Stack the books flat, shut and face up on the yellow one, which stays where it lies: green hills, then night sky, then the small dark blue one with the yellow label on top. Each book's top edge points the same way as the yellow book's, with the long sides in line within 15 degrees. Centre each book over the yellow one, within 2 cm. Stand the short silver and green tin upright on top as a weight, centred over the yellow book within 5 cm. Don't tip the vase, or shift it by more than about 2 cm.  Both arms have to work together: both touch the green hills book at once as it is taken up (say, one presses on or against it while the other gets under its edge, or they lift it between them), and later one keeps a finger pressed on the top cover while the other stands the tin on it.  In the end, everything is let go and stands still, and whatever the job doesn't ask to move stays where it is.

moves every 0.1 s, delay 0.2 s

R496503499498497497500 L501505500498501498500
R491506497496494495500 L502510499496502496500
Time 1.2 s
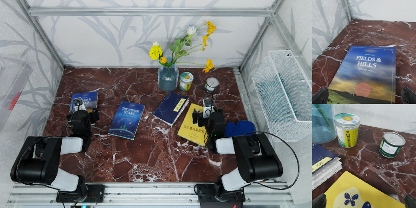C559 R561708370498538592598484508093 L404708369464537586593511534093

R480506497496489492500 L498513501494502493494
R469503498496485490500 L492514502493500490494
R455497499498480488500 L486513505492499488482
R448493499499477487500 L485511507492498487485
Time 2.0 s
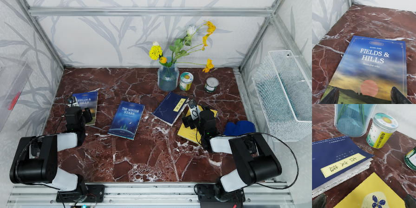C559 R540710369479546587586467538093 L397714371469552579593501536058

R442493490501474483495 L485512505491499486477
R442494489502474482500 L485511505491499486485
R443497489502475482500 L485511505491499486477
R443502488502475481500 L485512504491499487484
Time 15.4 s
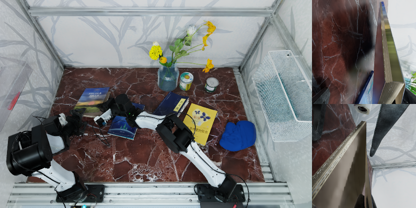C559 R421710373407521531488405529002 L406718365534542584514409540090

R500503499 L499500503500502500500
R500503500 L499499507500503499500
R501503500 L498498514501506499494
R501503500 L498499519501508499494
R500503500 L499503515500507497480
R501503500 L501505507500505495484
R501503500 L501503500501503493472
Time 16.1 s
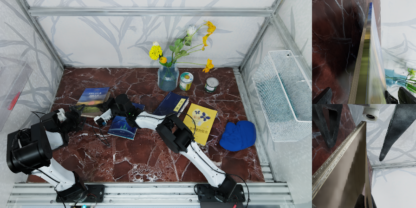C559 R421710373407521531488405529002 L405714370538538584516408535081

R500503500 L499499498502501492480
R500502500499500500514 L497497498503500492473
R500501500499500500506 L498498497503499492483
R503498500499500499513 L499502497501500493489
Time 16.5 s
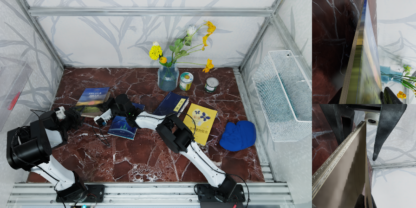C559 R421709373407521531488405529003 L405713371542534584513406531046

R505497500498501498508 L499501498502500495500
R517494497498501498517 L499501500502500497500
R528490494498501497511 L499503499
R536487493498501498513 L499507498500500498481
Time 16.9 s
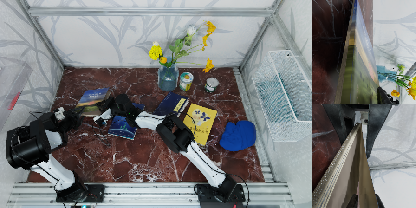C559 R421708373407519531490404528019 L405712371544530585508405530031

R537485494499501499508 L498509498500500499481
R531488494500501499508 L498509497500500499477
R525488494500501499505 L497508497500500500487
R520491493500500498506 L498495498501500500490
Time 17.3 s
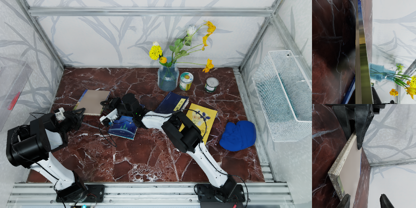C559 R430703370407520531489405529035 L405713370544529585506405529012

R519497492499500497500 L498482500502500501490
R516502494498500497500 L499472500502501501490
R514506496498500496500 L499464501
R510509498498500496500 L498467502
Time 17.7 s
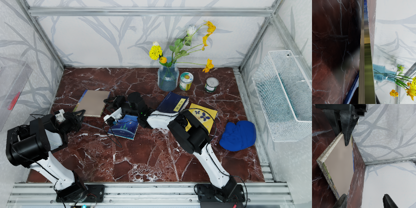C559 R436697368407518531491404528041 L405713369544530585505405532010

R508511498498501496500 L497474503
R506511498498501496500 L497484503
R506511498498501496500 L498488503
R506510498498501496500 L498489503
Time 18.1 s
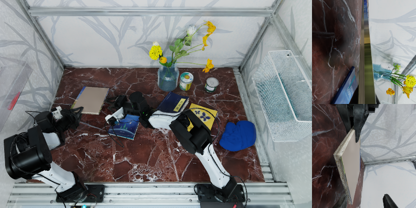C559 R437696368406517531491404528042 L405706369544530585505405532010

R506510498498501496500 L497487504504501502490
R505509499498501496500 L497485505505501502490
R503508501499501496500 L497485505505501502490
R502507501499501497500 L497485505505501502490
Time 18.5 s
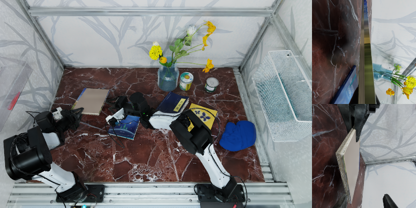C559 R438697367407518531490404528042 L405707368544532584504406534010

R502506501 L498489504504501502490
R502505502 L499494502
R501503501
hold
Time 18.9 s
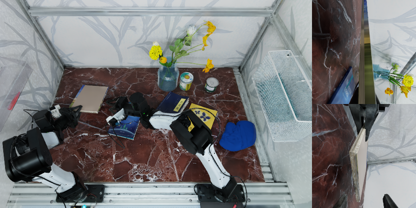C559 R438698367407520530488405529042 L405703370544529585505405530010

hold
hold
hold
R502500497497498500500 L503497502501498500490
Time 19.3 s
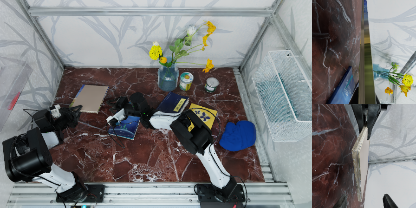C559 R439699367407521531488405529042 L405703369545529585506405530010

R504499494493497499500 L506494504502497500490
R513488495491496500500 L524490503504499500490
R519475496489496501500 L542489500504501500490
R526464498488495503505 L563491494504504499490
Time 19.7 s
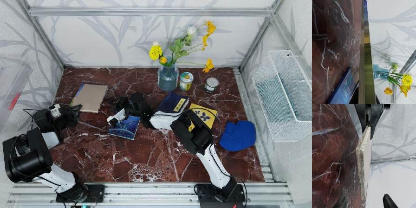C559 R440699367408524530486406532042 L406701371544527586507404527010

R529459500487495505505 L572492491504504498490
R529465500486495505506 L574492489505503498490
R528474501485495504500 L573492488505501498490
R525483501484496504505 L571491487505499497490
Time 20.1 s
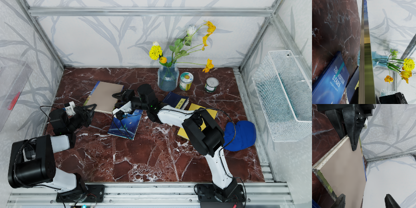C559 R449686370407521528490408538047 L428698368554524581510403522010

R524486503485496504500 L569490487505497496490
R522488504487496503500 L567490486505495495490
R520486506489497503500 L566490486504494494490
R518485507492497503505 L565493485502494494490
